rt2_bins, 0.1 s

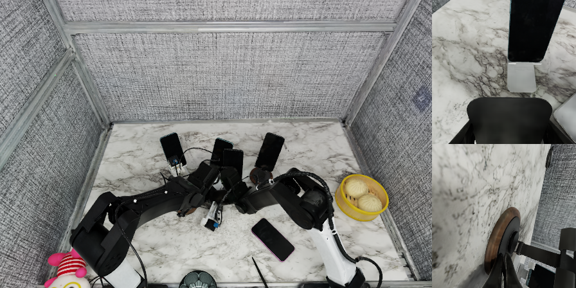R 312 132 19, 7 88 -47, 3 46 89, 0. L 340 186 107, 65 36 -67, 49 -87 1, 67. Camera -140 57 896, 64 0 -77, -1 -100 -1

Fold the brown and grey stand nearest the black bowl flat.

0 128 128 128 128 128 128 255 125 128 124 124 140 127 111
